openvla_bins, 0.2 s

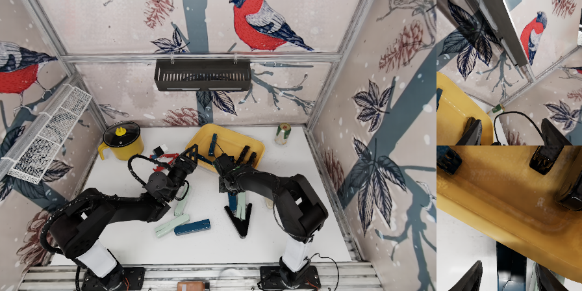R 55 176 932, 0 28 96, 100 -4 1, 54. L -97 15 789, 41 -82 39, 41 -21 -89, 60. Camera 869, 0 -65 -76

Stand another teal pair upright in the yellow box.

128 128 128 128 128 128 154 128 128 128 128 128 128 167
